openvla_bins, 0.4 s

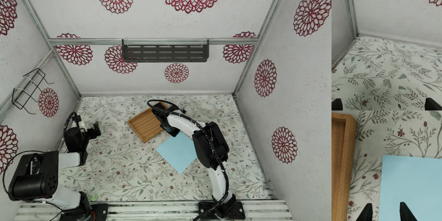R 44 112 949, 21 33 92, 76 54 -36, 33. L -425 81 916, -16 -53 83, 98 -21 6, 92. Camera 875, 0 -64 -77

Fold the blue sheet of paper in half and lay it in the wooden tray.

120 132 133 115 128 139 93 128 128 128 128 128 128 255
